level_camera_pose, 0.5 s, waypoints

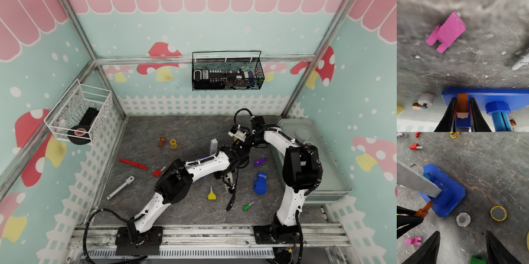R 193 778 512, -67 73 9, 40 25 88, 59. L 112 833 396, -10 96 26, -92 1 -40, 14. Camera 883, 0 78 63, 100 0 0
R548695378433573509540525588059 L528708349490596526408501460014

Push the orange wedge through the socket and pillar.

R548695378433573509540525588060 L526709355489596527408501460000
